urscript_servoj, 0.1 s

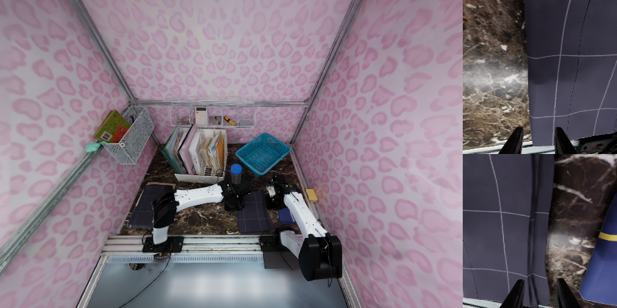R joints 3 62 41 -63 -8 0, 168 -271 81, 9 14 -99, 8 -99 -13, 31. L joints -67 113 89 -55 4 -72, 157 -87 81, 1 -22 -98, 9 -97 22, 30. Camera -120 -58 884, 64 0 -76, -1 -100 -1
servoj([0.0600, 1.0756, 0.7129, -1.1019, -0.1348, -0.0062]) # right
rq_move(170) # right
servoj([-1.1613, 1.9706, 1.5620, -0.9536, 0.0612, -1.2557]) # left
rq_move(171) # left

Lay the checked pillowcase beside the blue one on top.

servoj([0.0596, 1.0843, 0.7074, -1.0883, -0.1349, -0.0063]) # right
rq_move(169) # right
servoj([-1.1614, 1.9737, 1.5577, -0.9472, 0.0608, -1.2561]) # left
rq_move(169) # left
